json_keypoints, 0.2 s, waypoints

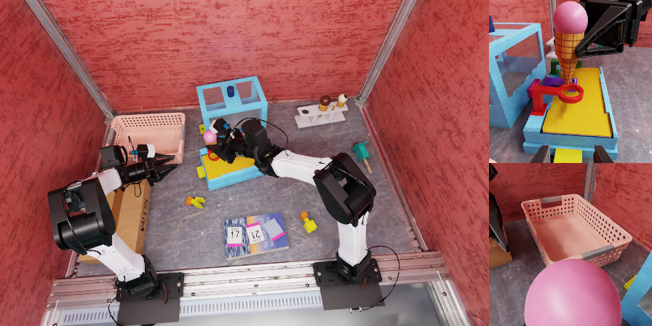R 407 93 183, 45 85 -28, 89 -46 5, 38. L 359 233 151, 33 -94 -11, -94 -33 -1, 29. Camera -119 4 887, 53 -1 -85, -6 -100 -2
{"right": {"points": [352.7, -8.7, 216.6, 381.6, 106.1, 181.7, 432.8, 79.7, 184.9]}, "left": {"points": [319.3, 345.7, 164.7, 335.9, 225.2, 151.0, 382.1, 241.5, 151.4]}}

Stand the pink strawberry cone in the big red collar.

{"right": {"points": [350.2, -10.6, 195.3, 380.7, 102.6, 158.7, 427.4, 78.7, 161.1]}, "left": {"points": [319.2, 345.7, 164.9, 335.4, 225.0, 151.1, 382.5, 241.6, 151.6]}}
